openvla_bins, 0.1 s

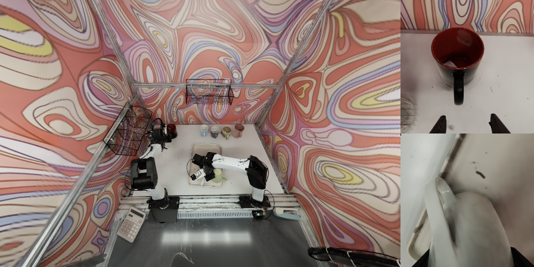R 46 301 818, -2 63 78, -44 -70 56, 73. L -272 19 942, 3 -25 97, 100 -6 -5, 46. Camera 903, 1 -63 -77

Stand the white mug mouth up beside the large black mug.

125 125 129 128 125 135 87 135 128 118 125 135 123 128
